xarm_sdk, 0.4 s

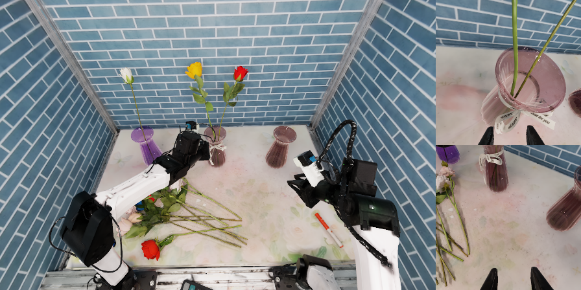R 237 -265 287, 66 44 -61, 56 -83 1, 29. L 448 34 222, 81 -31 -51, -18 -94 28, 29. Camera -60 -25 846, 63 0 -78, -2 -100 -2
right.set_servo_cartesian([237.1, -265.3, 286.9, 178.7, -52.1, 35.3])
right.set_gripper_position(263)
left.set_servo_cartesian([447.5, 33.8, 222.1, 151.0, -54.5, 13.4])
left.set_gripper_position(266)

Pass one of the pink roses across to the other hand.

right.set_servo_cartesian([237.1, -265.3, 287.0, 178.7, -52.1, 35.3])
right.set_gripper_position(253)
left.set_servo_cartesian([398.4, 55.4, 190.6, 154.2, -38.2, 26.7])
left.set_gripper_position(210)
